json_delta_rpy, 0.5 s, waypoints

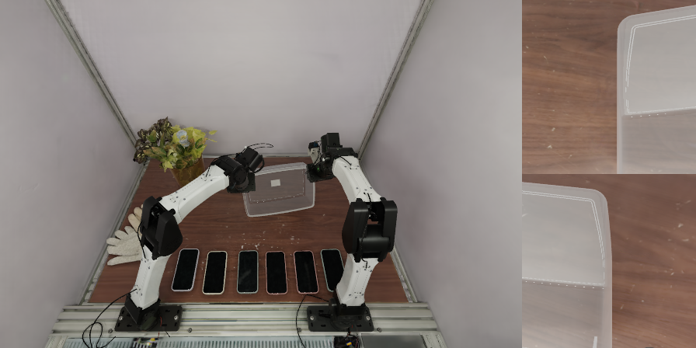R 464 -269 175, 45 15 -88, 24 -97 -4, 33. L 423 14 163, 47 0 -88, 3 -100 2, 9. Camera -132 -70 871, 66 1 -75, 0 -100 -2

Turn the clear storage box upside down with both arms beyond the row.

{"right": {"position": {"x": 0.0, "y": 0.0, "z": -10.0}, "rotation": {"roll": -0.6, "pitch": 1.8, "yaw": 0.9}, "grip": 0.00}, "left": {"position": {"x": -1.1, "y": -0.2, "z": 0.0}, "rotation": {"roll": -0.3, "pitch": 0.3, "yaw": 0.0}, "grip": 0.00}}
